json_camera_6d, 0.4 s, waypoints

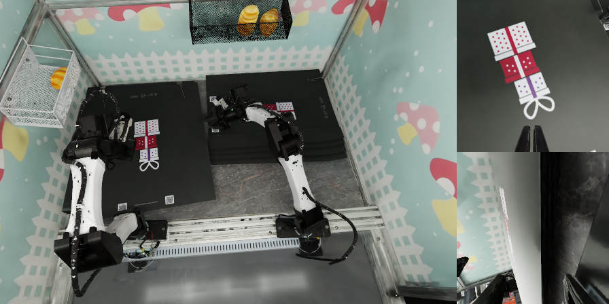R -90 -128 1091, -92 30 26, 36 40 84, 55. L -342 -17 865, 11 -7 99, 98 19 -9, 0. Camera 965, 1 -46 -89
{"right": {"position": [-0.090, -0.128, 1.091], "rotation": [-0.148, -0.869, 0.472, 0.364, 0.396, 0.843], "gripper": 0.055}, "left": {"position": [-0.342, -0.017, 0.865], "rotation": [0.186, -0.979, -0.087, 0.977, 0.193, -0.091], "gripper": 0.000}}

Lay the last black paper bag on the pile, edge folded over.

{"right": {"position": [-0.119, -0.121, 1.086], "rotation": [-0.175, -0.868, 0.465, 0.366, 0.381, 0.849], "gripper": 0.056}, "left": {"position": [-0.342, -0.017, 0.865], "rotation": [0.187, -0.978, -0.086, 0.977, 0.195, -0.091], "gripper": 0.000}}
